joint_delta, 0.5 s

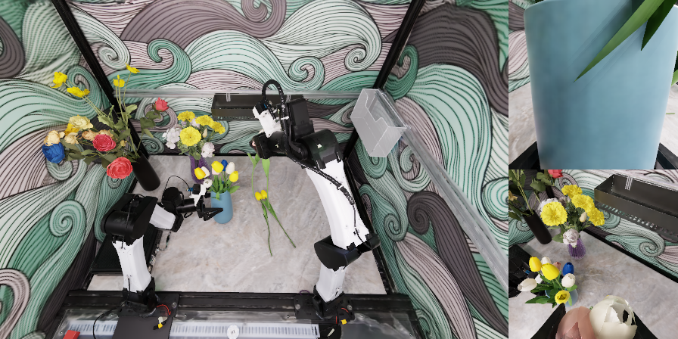R joints 28 104 142 -72 -9 -3, 371 -74 447, 66 52 -54, 60 -80 -3, 50. L joints -9 116 40 73 68 2, 357 88 127, 22 -98 -2, -98 -22 3, 87. Camera -128 -65 886, 66 1 -75, 1 -100 0

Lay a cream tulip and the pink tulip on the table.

R459565497433508477489 L500500500500501502484
